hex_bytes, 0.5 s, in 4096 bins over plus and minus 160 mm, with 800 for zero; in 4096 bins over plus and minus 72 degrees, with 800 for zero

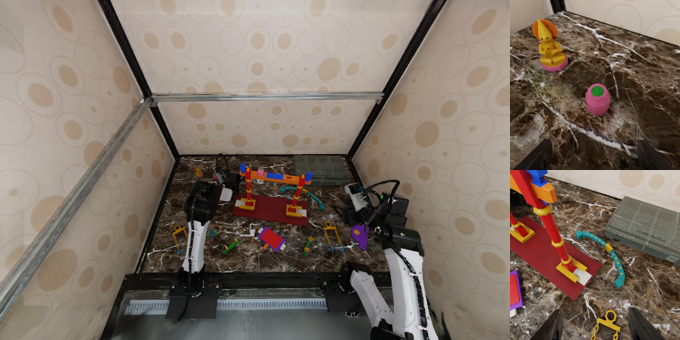R 338 636 360, -36 57 74, 90 0 44, 53. L -204 869 647, -54 46 70, 80 3 60, 71. Camera 897, 0 76 65, 100 0 0

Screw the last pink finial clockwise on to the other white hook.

8008008008008008006988048038057F97FB7FC35D
